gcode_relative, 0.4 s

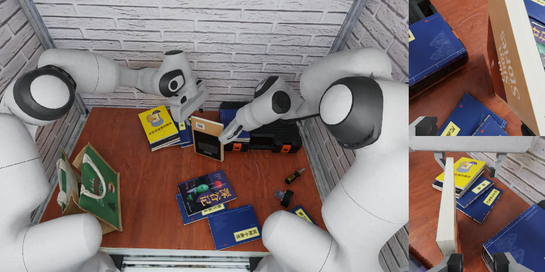R 487 -150 208, 36 43 -83, 81 -58 5, 26. L 573 -13 181, -18 -27 -95, -82 57 0, 76. Camera -115 -40 891, 63 -1 -78, 1 -100 3

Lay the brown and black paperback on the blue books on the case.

T1 G91 G1 X1.5 Y-1.3 Z-3.5 A-0.2 B-0.4 C0.7 S25.8
T2 G91 G1 X3.2 Y5.4 Z-7.9 A0.2 B-0.2 C0.8 S77.4
